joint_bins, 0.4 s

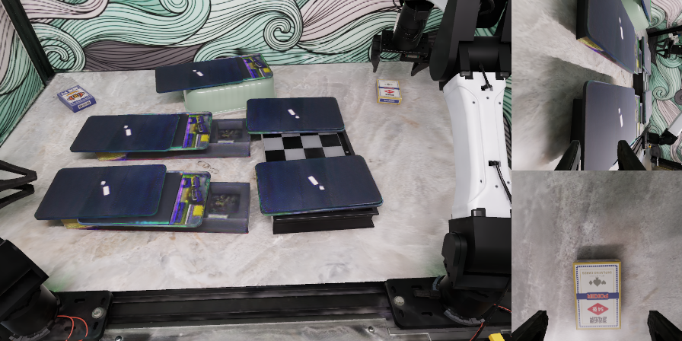R joints -6 148 142 -66 3 8, 564 -372 73, 31 -8 -95, -25 -97 -1, 86. L joints 58 104 51 -74 54 60, 207 378 80, 49 -74 -46, 1 -53 85, 32. Camera -218 -13 508, 71 -1 -70, -3 -100 -2

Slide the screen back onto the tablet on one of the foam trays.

128 127 127 129 128 128 243 128 128 128 128 128 128 90
